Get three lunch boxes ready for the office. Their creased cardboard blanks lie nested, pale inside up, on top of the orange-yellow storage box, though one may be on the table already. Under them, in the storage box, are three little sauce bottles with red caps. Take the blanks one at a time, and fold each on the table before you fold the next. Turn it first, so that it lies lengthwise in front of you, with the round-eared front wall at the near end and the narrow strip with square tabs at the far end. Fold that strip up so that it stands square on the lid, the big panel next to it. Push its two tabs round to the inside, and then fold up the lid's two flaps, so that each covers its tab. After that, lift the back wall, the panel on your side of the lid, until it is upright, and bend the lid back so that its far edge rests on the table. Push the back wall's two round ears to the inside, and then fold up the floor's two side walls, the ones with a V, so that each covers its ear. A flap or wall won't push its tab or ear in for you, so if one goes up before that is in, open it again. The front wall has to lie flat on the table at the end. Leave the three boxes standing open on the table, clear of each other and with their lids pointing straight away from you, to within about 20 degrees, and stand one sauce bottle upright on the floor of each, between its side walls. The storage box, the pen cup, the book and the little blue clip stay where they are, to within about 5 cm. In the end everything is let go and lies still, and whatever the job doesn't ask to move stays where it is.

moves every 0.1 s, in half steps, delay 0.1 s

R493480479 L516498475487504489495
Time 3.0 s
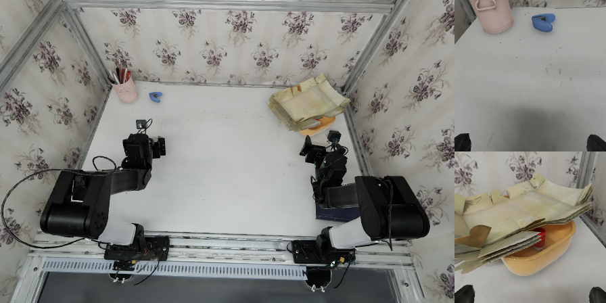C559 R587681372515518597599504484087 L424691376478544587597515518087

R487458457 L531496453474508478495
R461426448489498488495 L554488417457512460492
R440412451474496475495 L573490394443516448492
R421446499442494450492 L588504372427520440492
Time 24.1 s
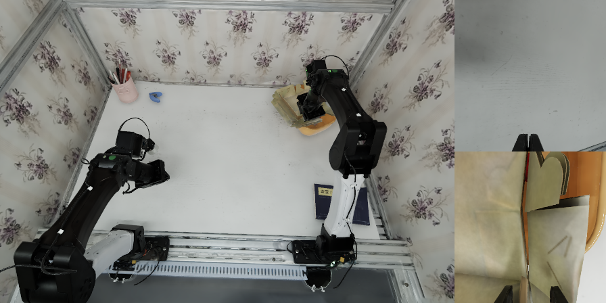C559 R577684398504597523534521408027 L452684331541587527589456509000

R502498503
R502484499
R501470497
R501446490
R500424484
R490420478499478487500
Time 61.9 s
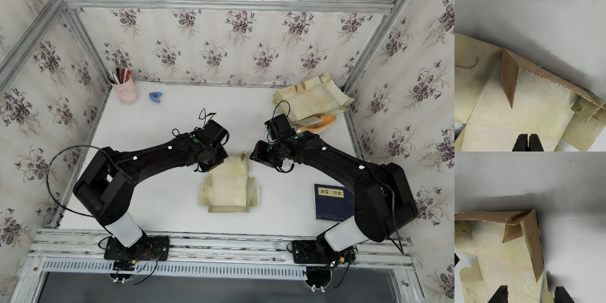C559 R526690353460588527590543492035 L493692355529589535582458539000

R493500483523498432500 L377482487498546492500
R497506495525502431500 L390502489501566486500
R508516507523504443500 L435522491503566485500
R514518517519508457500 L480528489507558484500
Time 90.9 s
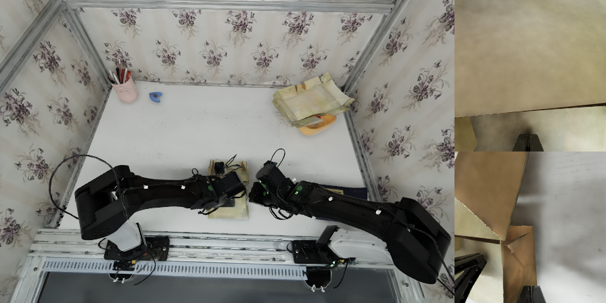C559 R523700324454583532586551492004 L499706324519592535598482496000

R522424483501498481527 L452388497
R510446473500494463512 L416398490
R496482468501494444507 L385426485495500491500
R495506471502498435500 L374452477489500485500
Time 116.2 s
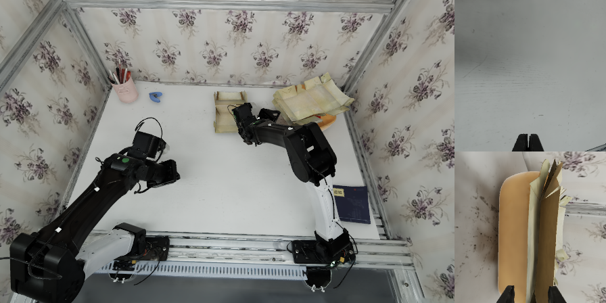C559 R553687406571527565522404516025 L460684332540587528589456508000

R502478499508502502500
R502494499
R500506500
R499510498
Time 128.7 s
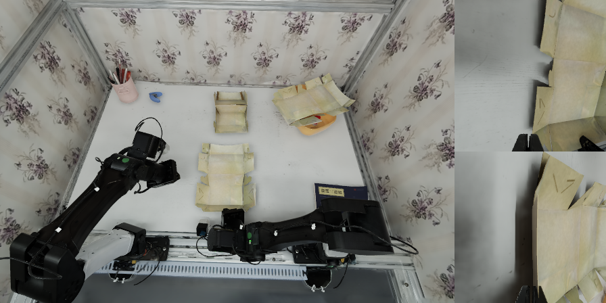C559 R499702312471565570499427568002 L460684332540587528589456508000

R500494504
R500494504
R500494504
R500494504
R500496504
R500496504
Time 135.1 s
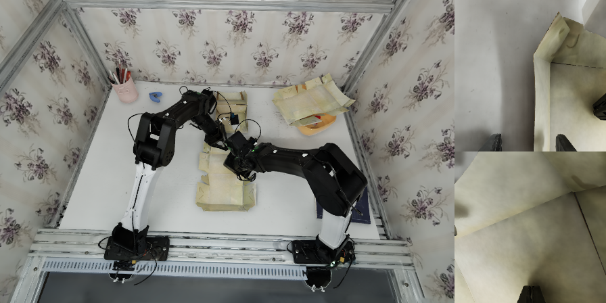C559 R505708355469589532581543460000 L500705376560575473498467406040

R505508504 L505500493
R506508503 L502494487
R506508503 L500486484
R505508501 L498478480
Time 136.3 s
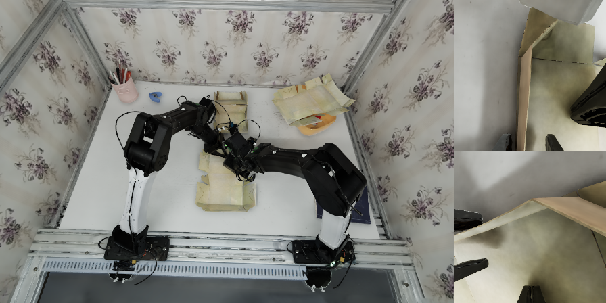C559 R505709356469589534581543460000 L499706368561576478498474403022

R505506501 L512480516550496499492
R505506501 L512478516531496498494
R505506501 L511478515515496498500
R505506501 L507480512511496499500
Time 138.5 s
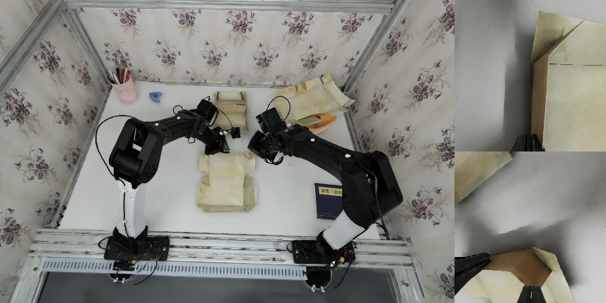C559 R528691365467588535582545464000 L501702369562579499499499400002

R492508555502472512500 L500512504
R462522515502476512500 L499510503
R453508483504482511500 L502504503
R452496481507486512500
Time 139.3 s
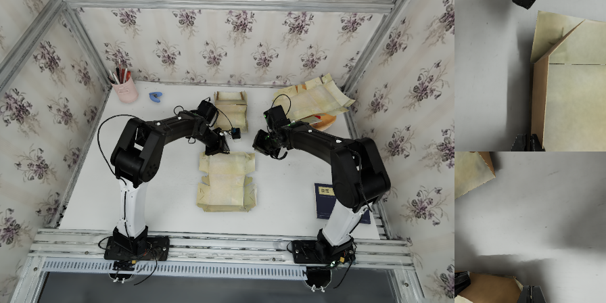C559 R529700371463588529585545473000 L501704370562579498499498400002

R482474501503494510500
R484476500503494510500
R486476499503496510500
R487478501504496507500
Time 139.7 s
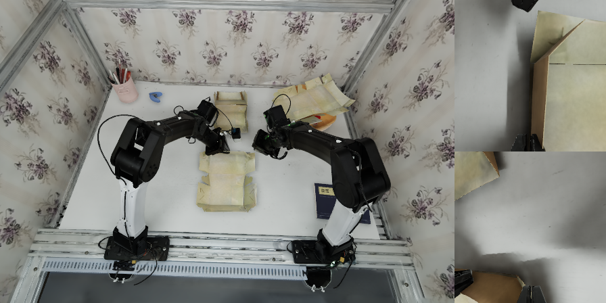C559 R529700371461587529584546473000 L501704370562579498499499400002

R490478503503498505500
R495480503
R496482505
R498482504
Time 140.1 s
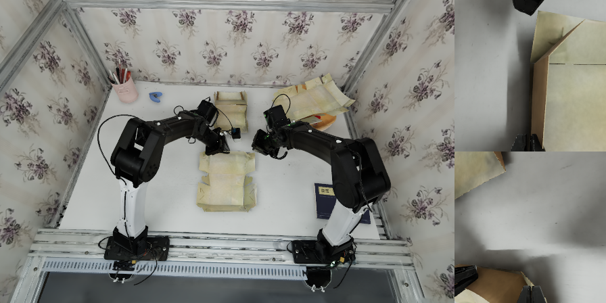C559 R528699371459587528584548474000 L501704370562579498499499400002

R498488504
R501496502
hold
R503504498
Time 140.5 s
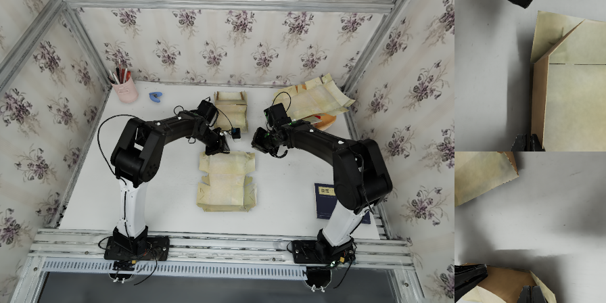C559 R527696372458585530583550476000 L501704370562579498499499400002

R502504496
R503504498
R502504499
hold
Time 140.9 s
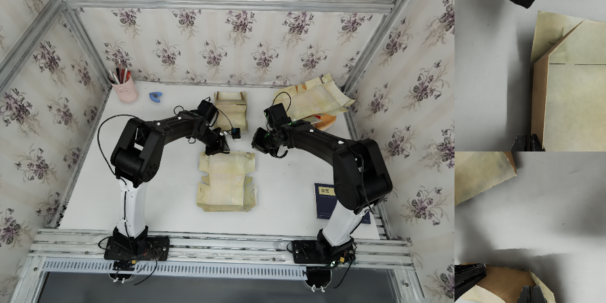C559 R527697371458586530583549475000 L501704370562579498499499400002

hold
R499520489
R496538477
R487542466
R480538461
R471518473
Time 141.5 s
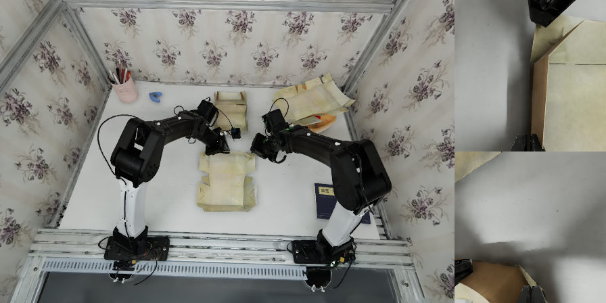C559 R526702367458587527584548475000 L501704370562579498499499400002

R470508483506502503500
R472506491506504503500
R473508493505504501500
R477508497
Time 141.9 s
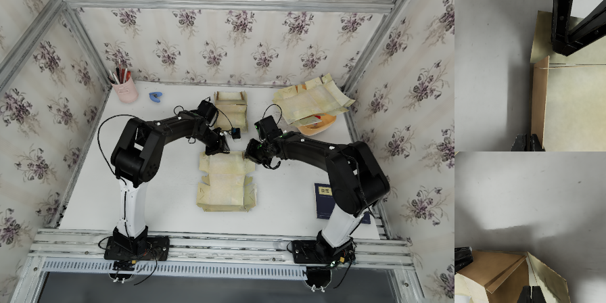C559 R520703363457586527584549476000 L501704370562579498498499400002

R481508499
R504496495
R523482492
R510482462499520494500
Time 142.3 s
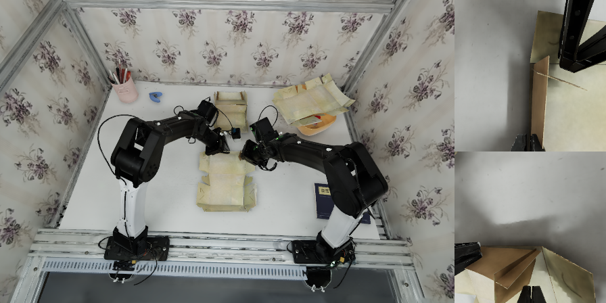C559 R517702362457586529584550477000 L501704370562579498498499400002

R497490430494536485500
R467522434490536483500 L498500501500500500527
R447548452488532484500 L498500501500500500527
R461558488491528489500 L499500498500500500516
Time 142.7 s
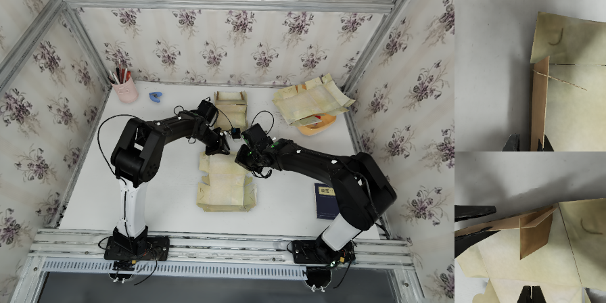C559 R512698353462587532583547471000 L501704370562579498498499400020

R472554511495524491500
R488544516499516494500
R496538516502512496500
R499534514503508498500
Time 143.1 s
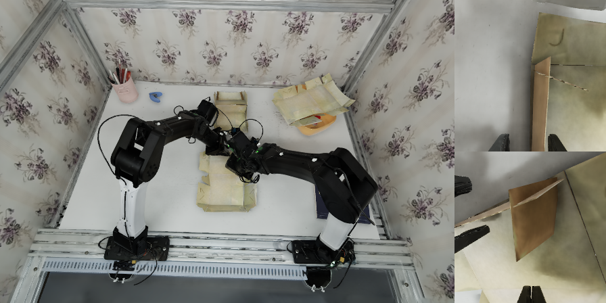C559 R507704352469590531582542462000 L501704370562579499498499400028

R501536511503506498500
R504534507
R506532503
R511532499499504494500 L487474498
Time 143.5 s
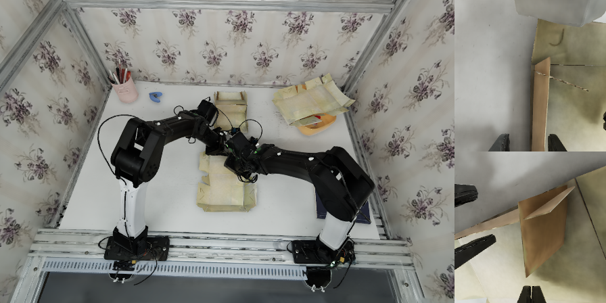C559 R505705354467588534581545462000 L501704370562579499498499400028

R512534498496502493500 L478446498
R512534498496502493500 L455416502487476501500
R511534496496502493500 L437386511479452496500
R511528496499502494500 L425398517463414491495
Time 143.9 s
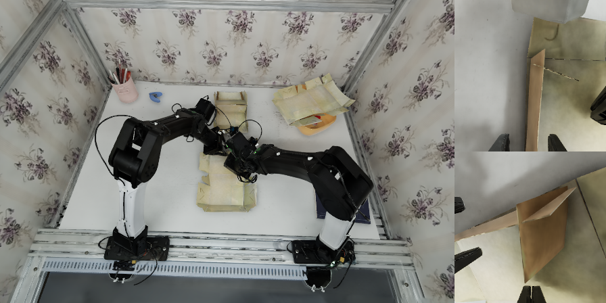C559 R506706354468589534581544461000 L498700369561579498502496400028

R509516500 L423430518447386491495
R505506501 L424474511431368488492
R504504500 L426496519425358490492
R503504501 L424496527428352490492
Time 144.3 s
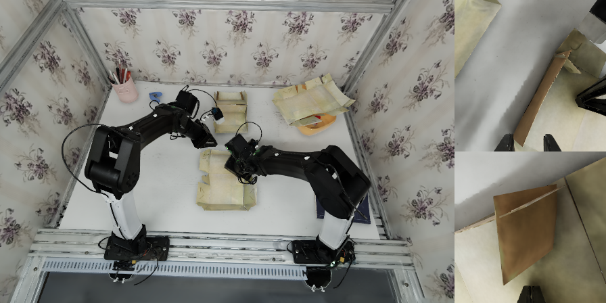C559 R506709353470589533582542461000 L487691370561579511550473418019

R503504501 L422486537432348490493
R503504501 L432498527437350490494
R503504501 L442514512439354491495
R504504500 L470530496458394494495
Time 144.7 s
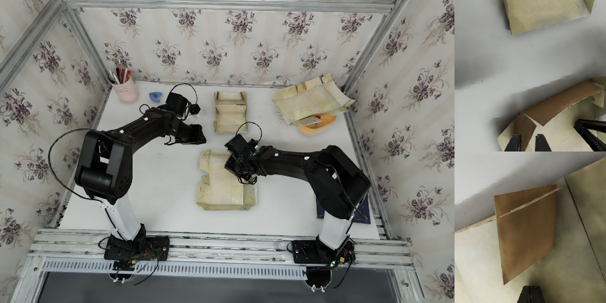C559 R506709353470589533582542461000 L477693372549584522587451491006

R503504501 L494534490476432498495
R503504501 L503516498495462499500
R503504501 L504496507502478499500
R503504501 L497484515506484499500
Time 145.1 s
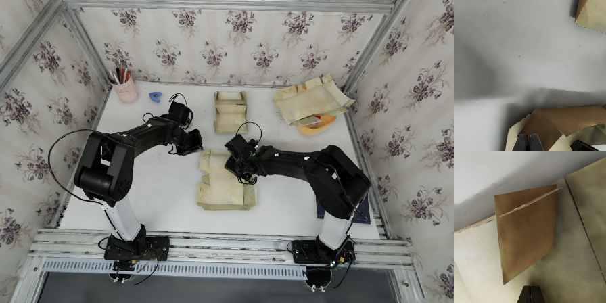C559 R506709353470589533582542461000 L477699369544587522586452518000

R503504501 L496480516509488500506
R503504501 L495482512507492501500
R504504500 L494482510508492502500
R504504500 L501502497505494501500
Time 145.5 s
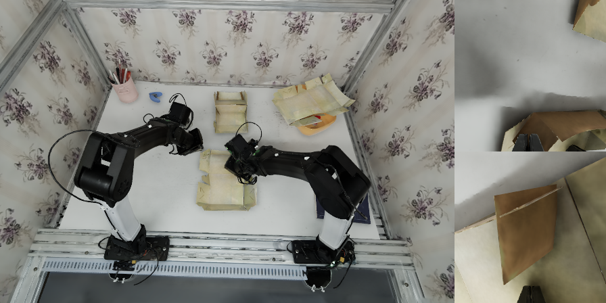C559 R506709353470589533582542461000 L477698370543586526585451521000

R503504501 L508526482
R503504501 L519536469
R504504500 L526532465
R504504500 L533514477
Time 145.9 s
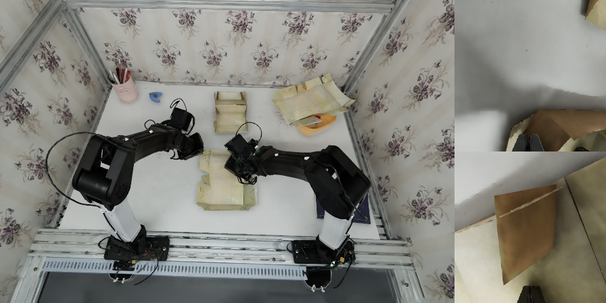C559 R506709353470589534582542461000 L478702366542587526585452523000

R503504501 L534504483
R503504501 L534502490
R503504501 L530502492
R503504501 L526502497
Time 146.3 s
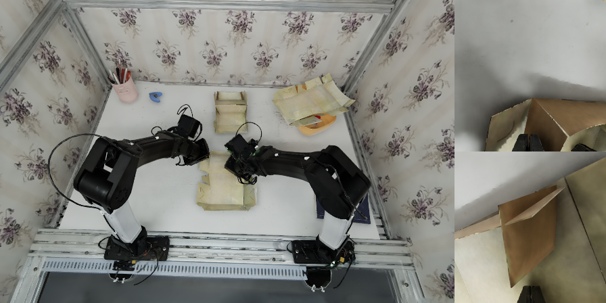C559 R506709353470589534582542461000 L483703363542586527585452522000

R503504501 L522502499
R504504500 L501490495
R504504500 L483476491
R503504501 L451450487500502500500
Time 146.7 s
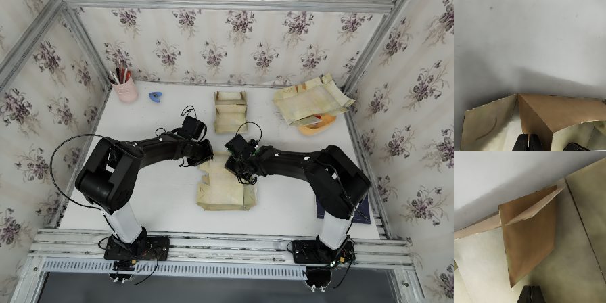C559 R506709353470589534582542461000 L486702362543586528584451522000

R503504501 L424434479
R503504501 L398446466496514505500
R503504501 L391466447492528507500
R504504500 L425512441490532506500
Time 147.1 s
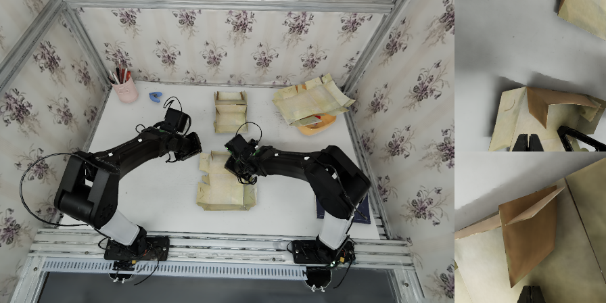C559 R506709353470589534582542461000 L474690363543584534583449521000

R504504500 L459544445487530505500
R504504500 L493554456488526502500
R504504500 L507546473491520500500
R504504500 L510532485495514499500
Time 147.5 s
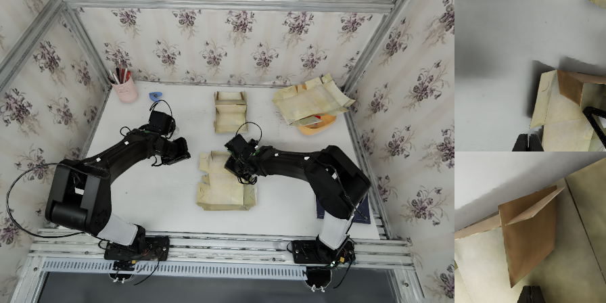C559 R506709353470589534582542461000 L466693357544586527586451515000

R504504500 L507522492496510498500
R504504500 L506514494496508498500
R504504500 L507512496496506498500
R504504500 L506514494496506498500
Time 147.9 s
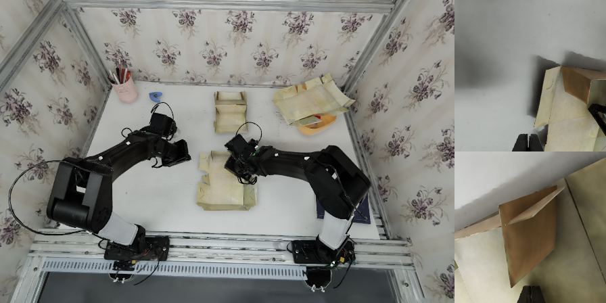C559 R506709353470589534582543461000 L466695356544586525586451513000

R504504500 L506514494496506498500
R504504500 L503512494496506500500
R504504500 L503508494
R504504500 L502504496
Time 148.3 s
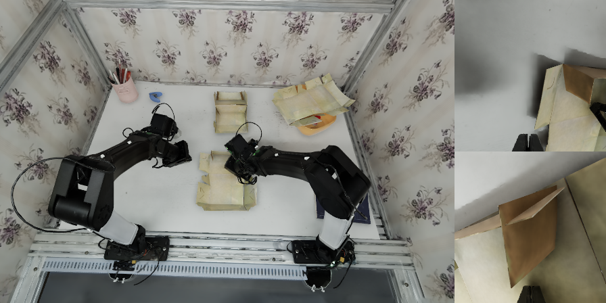C559 R506709353470589534582543461000 L467696356545586524586451512000

R504504500
R504504500
R504504500 L504520500
R504504500 L510542501500498500500
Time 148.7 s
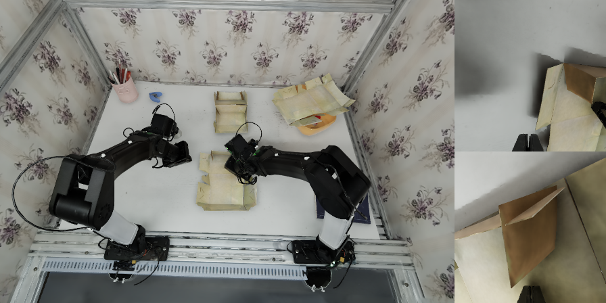C559 R506709353470589534582543461000 L467697356546586523587451511000

R504504500 L515556503
R504504500 L517558506
R504504500 L520536514503496498500
R504504500 L520520519506494499500
